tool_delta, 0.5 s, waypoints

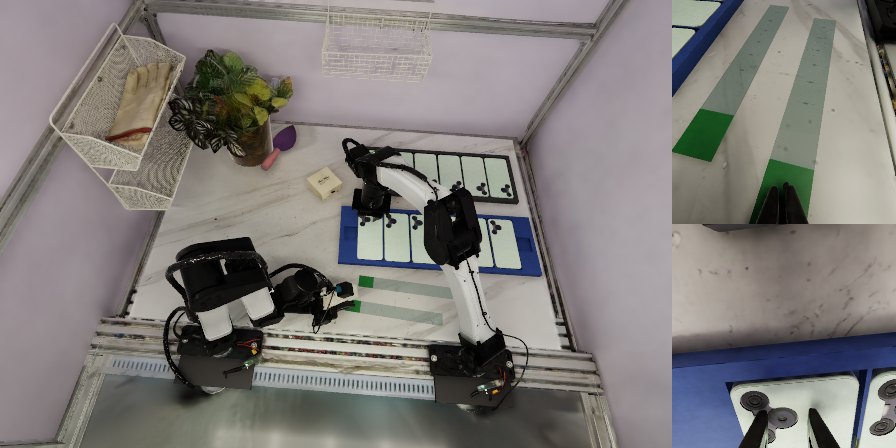R 117 891 527, 1 100 -1, 99 -1 -15, 23. L 57 906 272, 87 49 10, 11 1 -99, 3. Camera 919, 2 87 49, 100 -2 0

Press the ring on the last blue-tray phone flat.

R501500499501500500516 L500500500500500500515
